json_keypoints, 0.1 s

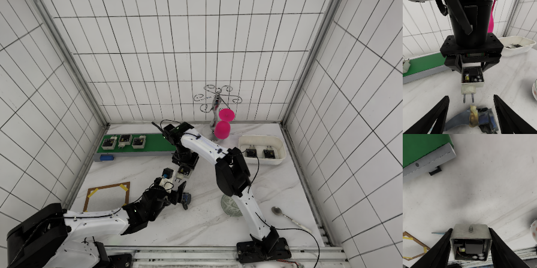R 351 -28 110, 5 -3 -100, -44 -90 0, 59. L 264 21 136, 82 -44 -36, -48 -88 -1, 76. Camera -135 -68 860, 67 -4 -74, -9 -100 -2
{"right": {"points": [345.1, -24.5, 229.3, 367.8, 7.5, 109.3, 333.2, -63.3, 109.7]}, "left": {"points": [165.8, 74.1, 178.4, 241.5, -21.5, 135.2, 287.4, 63.3, 135.8]}}

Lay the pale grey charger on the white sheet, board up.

{"right": {"points": [346.4, -22.6, 237.2, 368.8, 1.0, 117.1, 338.0, -56.7, 117.9]}, "left": {"points": [165.8, 74.1, 178.4, 241.2, -22.0, 135.2, 287.7, 63.8, 135.8]}}
